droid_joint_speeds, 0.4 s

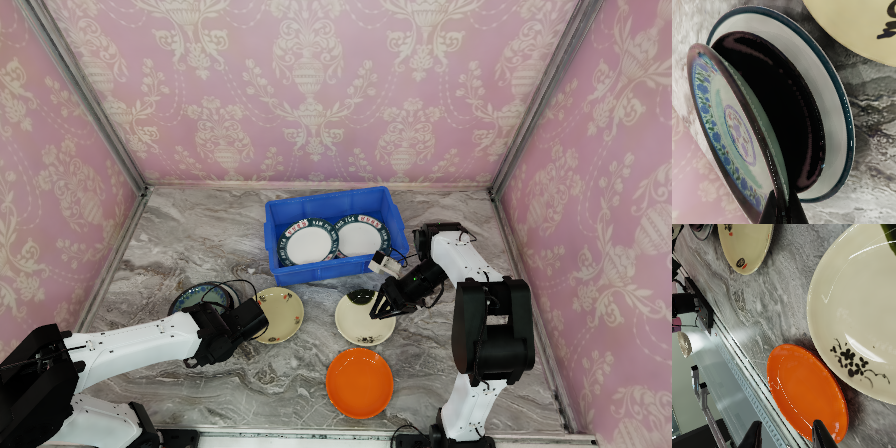R joints 4 103 74 -80 -43 -30, 250 -172 124, -30 67 -68, 31 -61 -73, 30. L joints -47 84 45 -50 -41 5, 230 216 68, 48 44 -76, -61 -46 -65, 6. Camera -107 -91 886, 62 2 -78, 2 -100 -1

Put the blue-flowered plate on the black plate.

[-0.02, -0.23, -0.39, 0.06, 0.14, -0.25, 0.68, 0.00, 0.01, 0.00, -0.01, 0.00, 0.00, 1.00]
